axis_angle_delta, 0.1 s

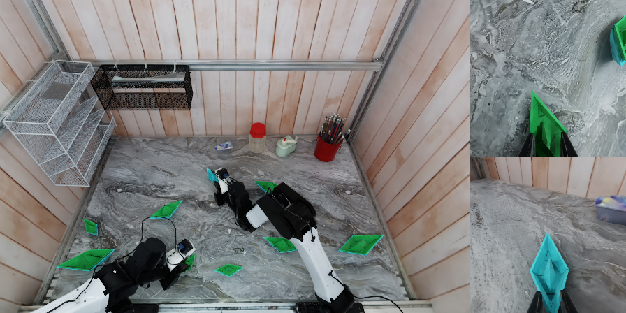R 467 42 27, 82 52 -25, 53 -85 -1, 17. L 143 138 35, 38 -56 -73, -83 -55 -1, 18. Camera -141 -28 901, 65 0 -76, -1 -100 -1

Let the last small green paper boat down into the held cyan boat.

right gripper: 1.5
left position: 0.0 0.0 0.0; rotation: 0.20 0.86 -0.47 0.1; gripper: 1.7
